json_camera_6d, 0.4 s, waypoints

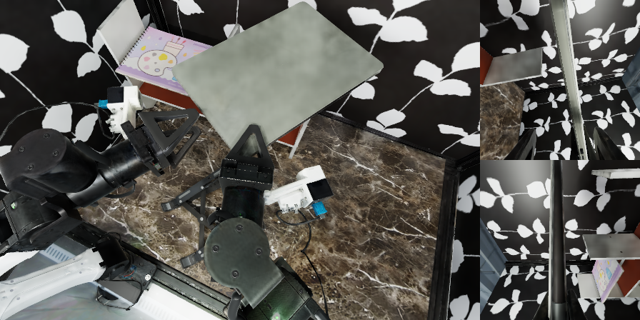R 19 -36 364, 14 -91 39, 0 39 92, 12. L -78 -55 389, 82 -52 25, 12 -26 -96, 56. Camera 783, 0 -40 -92
{"right": {"position": [0.019, -0.036, 0.364], "rotation": [0.990, 0.132, -0.058, 0.002, 0.390, 0.921], "gripper": 0.012}, "left": {"position": [-0.078, -0.055, 0.389], "rotation": [-0.560, -0.815, 0.153, 0.124, -0.264, -0.956], "gripper": 0.056}}

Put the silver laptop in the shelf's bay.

{"right": {"position": [0.019, -0.036, 0.367], "rotation": [0.990, 0.126, -0.065, 0.009, 0.400, 0.916], "gripper": 0.000}, "left": {"position": [-0.035, -0.090, 0.387], "rotation": [-0.580, -0.751, 0.316, -0.005, -0.385, -0.923], "gripper": 0.056}}
